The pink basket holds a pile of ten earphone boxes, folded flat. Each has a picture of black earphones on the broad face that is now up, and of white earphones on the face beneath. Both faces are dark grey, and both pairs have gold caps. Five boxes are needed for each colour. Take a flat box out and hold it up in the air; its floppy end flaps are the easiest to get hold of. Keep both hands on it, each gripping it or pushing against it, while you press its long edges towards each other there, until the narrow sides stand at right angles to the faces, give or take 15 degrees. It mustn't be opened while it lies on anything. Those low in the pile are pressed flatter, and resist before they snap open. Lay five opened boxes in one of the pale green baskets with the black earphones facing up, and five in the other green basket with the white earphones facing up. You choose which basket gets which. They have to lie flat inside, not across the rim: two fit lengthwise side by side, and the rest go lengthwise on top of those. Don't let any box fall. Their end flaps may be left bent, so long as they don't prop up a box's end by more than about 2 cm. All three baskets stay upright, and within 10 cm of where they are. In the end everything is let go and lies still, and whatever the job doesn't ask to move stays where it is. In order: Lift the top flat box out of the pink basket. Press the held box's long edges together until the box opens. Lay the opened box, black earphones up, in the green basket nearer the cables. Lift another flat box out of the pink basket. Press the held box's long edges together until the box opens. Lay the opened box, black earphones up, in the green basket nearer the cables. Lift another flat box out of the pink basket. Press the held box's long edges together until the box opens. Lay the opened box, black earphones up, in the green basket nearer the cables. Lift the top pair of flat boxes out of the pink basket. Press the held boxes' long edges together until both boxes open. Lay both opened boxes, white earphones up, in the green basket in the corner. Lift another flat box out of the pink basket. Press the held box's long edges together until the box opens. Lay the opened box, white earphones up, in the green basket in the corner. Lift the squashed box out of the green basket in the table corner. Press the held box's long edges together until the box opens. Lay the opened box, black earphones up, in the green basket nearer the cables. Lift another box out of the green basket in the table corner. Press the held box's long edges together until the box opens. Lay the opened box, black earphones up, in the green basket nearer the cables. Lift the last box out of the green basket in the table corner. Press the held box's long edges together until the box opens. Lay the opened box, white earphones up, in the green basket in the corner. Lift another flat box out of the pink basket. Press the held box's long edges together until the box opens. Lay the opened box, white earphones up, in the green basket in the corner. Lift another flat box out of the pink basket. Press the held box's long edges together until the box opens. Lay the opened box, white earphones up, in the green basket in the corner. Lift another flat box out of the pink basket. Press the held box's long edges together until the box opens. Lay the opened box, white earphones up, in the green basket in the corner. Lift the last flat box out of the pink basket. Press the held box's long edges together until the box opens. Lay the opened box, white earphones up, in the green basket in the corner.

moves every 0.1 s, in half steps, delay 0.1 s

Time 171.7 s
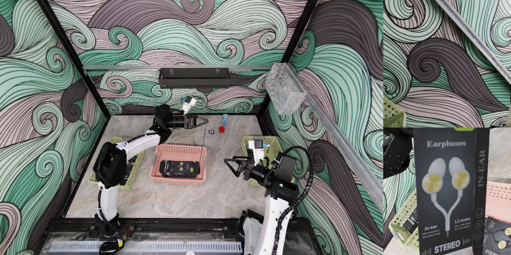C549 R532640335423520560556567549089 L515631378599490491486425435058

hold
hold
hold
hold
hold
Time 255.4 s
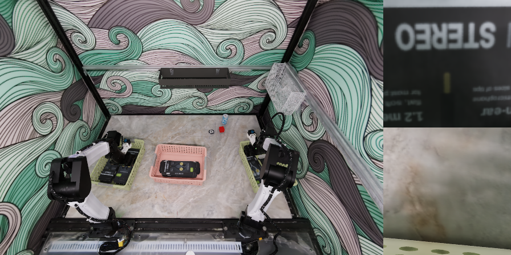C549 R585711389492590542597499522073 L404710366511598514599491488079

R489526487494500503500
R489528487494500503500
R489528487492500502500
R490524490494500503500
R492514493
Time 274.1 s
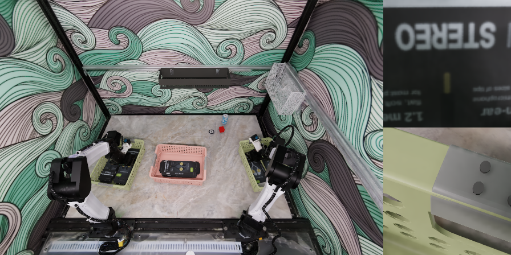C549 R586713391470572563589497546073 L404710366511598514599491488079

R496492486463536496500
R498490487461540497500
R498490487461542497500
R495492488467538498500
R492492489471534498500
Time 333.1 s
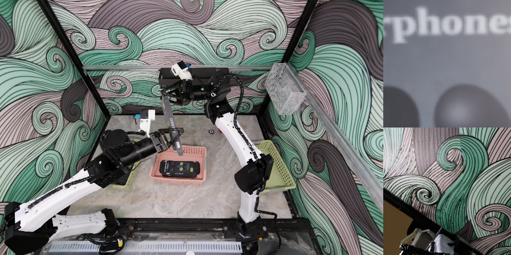C549 R469582363404488475476581554057 L488602340588493547522419446076

L503514499499498506492
L504510497500498504492
L505510496500498504492
L504510497500498504495
R498500504 L503510499500500504495
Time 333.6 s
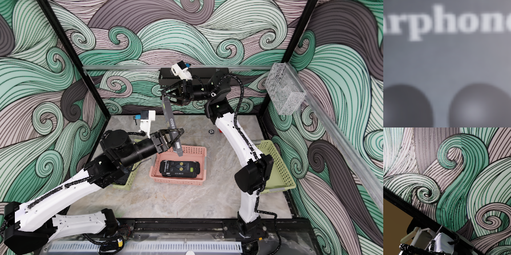C549 R469582362404489474476581554057 L488603340588494548524419446070

R498502508 L500510500500500504506
R499500506 L500508500
R499500506 L502508501
R499502506 L500508500
R498502508 L502508501
R498502508 L500508500
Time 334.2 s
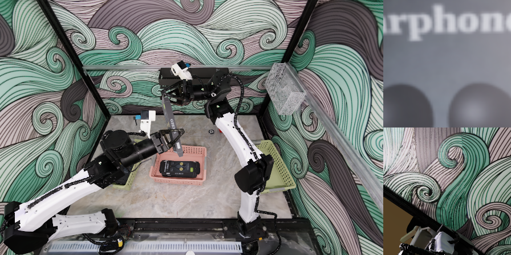C549 R469581362404489474476580554057 L488603340587494548525420446070

R498502508 L500508500
R498502508 L502508501
R498504508 L502508501
R498504508497502501534 L502508501
R498504508497502501534 L502508501
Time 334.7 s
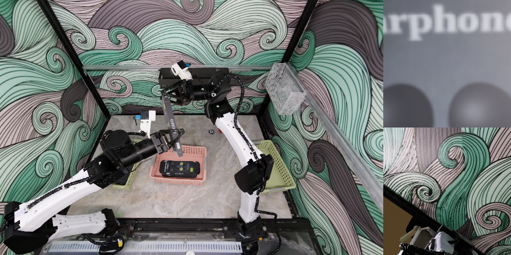C549 R469581362404488474475580555064 L488603340588495548526420446070

R497506505498500499521
R499508502 L500488500501500494500
R498508499 L500484500502500492500
R498508499 L500484500502500492500
R501508494 L500484500502500492500
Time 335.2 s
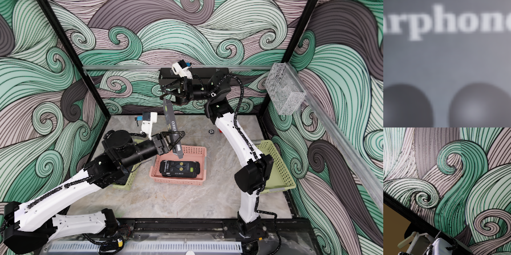C549 R469581363404487476476580556091 L488606340588499548528420447070

R503508490 L500488500502500492500
R507522472497500501500 L500492500
R512536454496502503500
R519538428497504505500 L502506501
R526526407505504507500 L498494499
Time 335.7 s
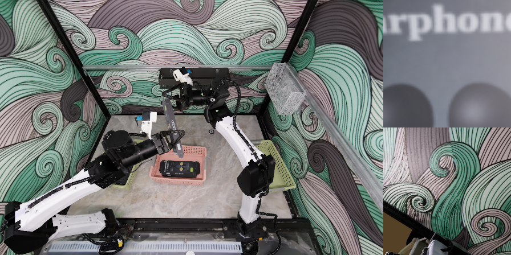C549 R469588364403486481479584551091 L489606340588498548527419448070

R522524394511498506500 L495478502505498496500
R514530384514490503500 L487472511508494493500
R506530382519480499500 L481466522508488490500
R500530376523472496500 L479458530509482487500
R492522382526464494500 L476450535511478483500
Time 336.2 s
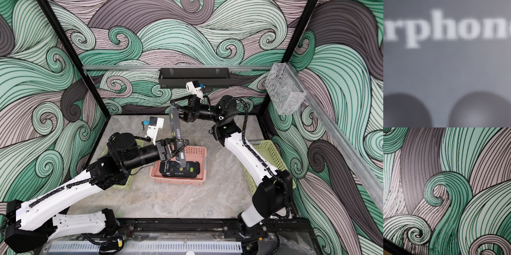C549 R476593361402479502482586547091 L492611334592505538526419448070

R488516386527460492500 L473444540512476482500
R486512389526458489500 L471440544513474480500
R487512392525460488500 L471438544512474479500
R492512399523462488500 L472444539510476482500
R496508413521468491500 L480460523507486488500
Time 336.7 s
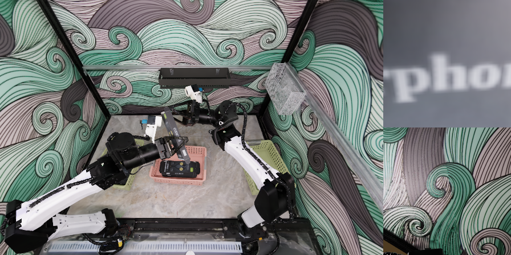C549 R474595355402479495480585549091 L490607338590500544526420446070

R502498442516480495500 L496488500
R501500464508486498500 L509520491494506506500
R500504479504490497500 L513536493491506511500
R499504486501492498500 L515538494491506513500
R498504487501494498500 L514538496491506513500
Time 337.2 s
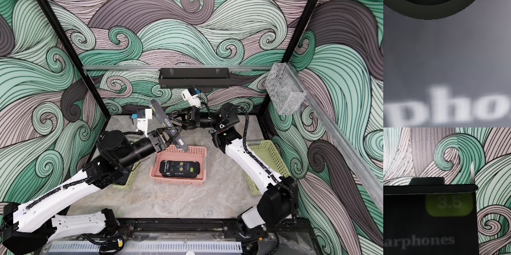C549 R474595347403482486477581554091 L487599340586489550523421443070

R497504489499494497500 L513536498491506511500
R498502492 L513534501491504511500
R498500492 L512532502492504510500
R497500494 L514532503492504510500
R497500494 L514532503492502510500
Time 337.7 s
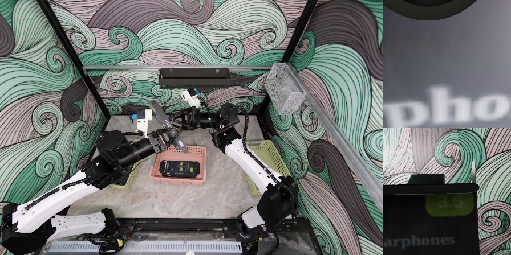C549 R474596347403482484477581554091 L487600339587491549523421444070

R497500494 L514532503492502510500
R497500494 L514532503492502510500
R497500494 L514532503492502510500
R497500494 L513532505492502510500
R497500494 L513532505492502510500
R497500494 L513532505492502510500
R522502501 L501532498492504510500
R546506507 L489530494491506511500
R568508513 L477532487489516519500
R582500525 L463524480489524524500
R564486533496512507500 L453512460490538526500
R539480533492514510500 L450500438489552528500
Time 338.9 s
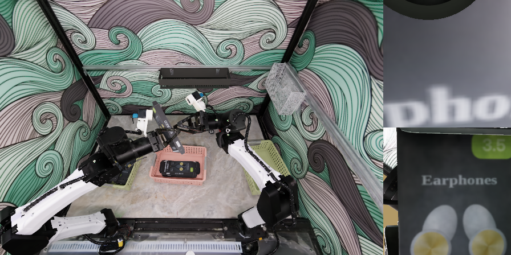C549 R483600344404488475476580555091 L483605342588502547529419449070

R517480535488514509500 L450502425488560530500
R510484540484514509500 L454512418486566533500
R507486545481516510500 L476526427487554527500
R507486550480518512500 L493536442488542518500
R503486548480518512500 L502536451491528511500
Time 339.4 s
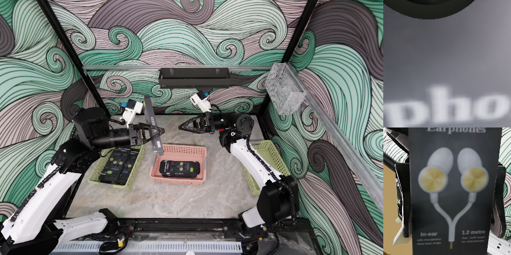C549 R486599342404490473475578558091 L473601337595517526529420447070

R503488545484516512500 L501520464497520505500
R500488537488514509500 L501510473501514503500
R499490527491510509500 L501506478502512501500
R499490513494506506500 L501504482502510501500
R501492507 L500502488502506501500
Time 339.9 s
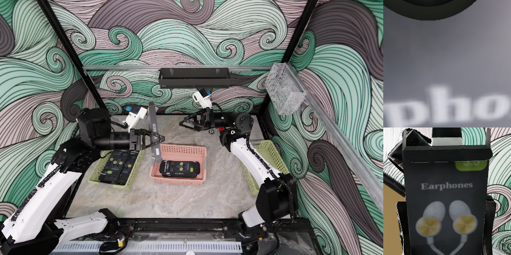C549 R486598347403484480476581553091 L473605333596521516527419448070

R501496503 L499502493
hold
hold
R500498496
R500498496
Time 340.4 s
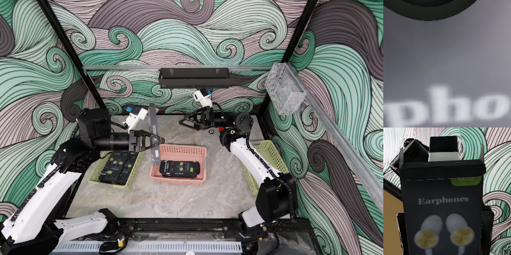C549 R486598348403483482476582552091 L473605331597521514526419447070

R500498496
R500498496
R500498496
R500498496
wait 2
R470498484500506509500
R440498472498512517500
R417498463492518523500
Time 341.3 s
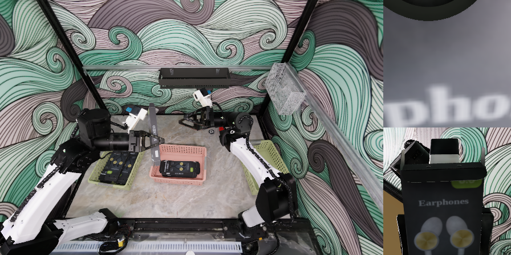C549 R484597348403481482474581553091 L473605331597521514526419447070

R413498463491524525500
R428498485493526521500
R439500498494526515500
R450498507495522509500
R454500504495518504500
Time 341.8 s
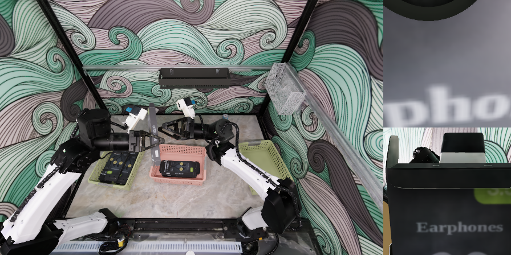C549 R468596339406469488467579552091 L473605331597521515526420447070

R455498503497512501500
R454494500500510500500
R467498502500508500500
R480504503
R492506507
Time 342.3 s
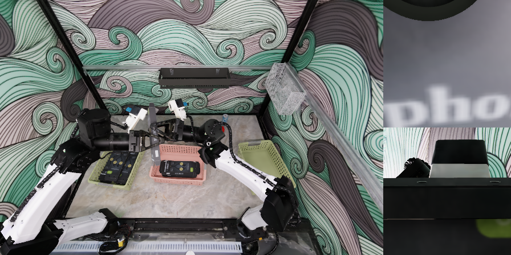C549 R461595338406467493468579552091 L473605331597522515526420447070

R495504504
R495504502
R496504500
R496504498
R496502498
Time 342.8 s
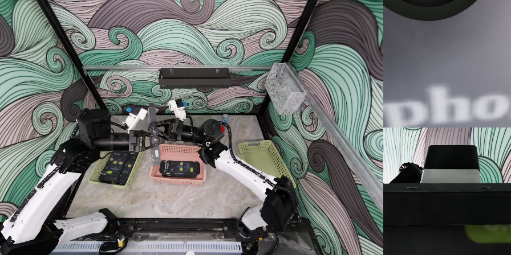C549 R460595339406467495470579553091 L473605331597522515526419447070

hold
hold
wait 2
R500500500500498500495
R500500500500498500495
R500500500500498500492
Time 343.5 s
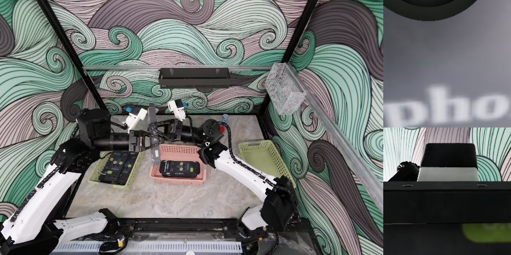C549 R460596339405468495470579553088 L473605331597522515526419447070

R502498496500498500492
R502496496502498501492
R502496496502498501492
R502498496500498500492
R501500498500500500492
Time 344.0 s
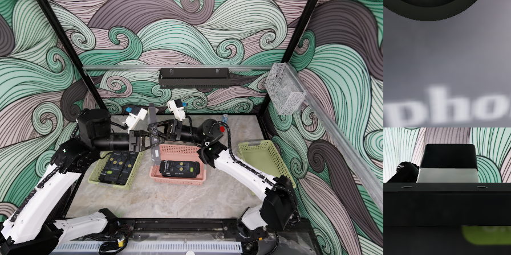C549 R460595339406467495470579553074 L473605332596522515526419447070

R501502498498500499492
R501502498498500499492
R501502498498500499495
R500502500498500499495
R500502500498500499506
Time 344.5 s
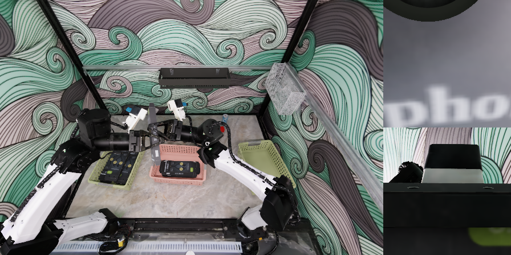C549 R460595339406467495470579553070 L473605332596522515526419447070

hold
hold
hold
L500498500501500498521
L500498500501500498521
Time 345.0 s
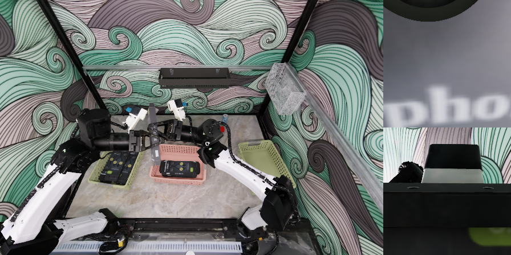C549 R460595339406467495470579553071 L473605332596522515526419447073

L500500500501500498513
hold
hold
R502498496
R504498497
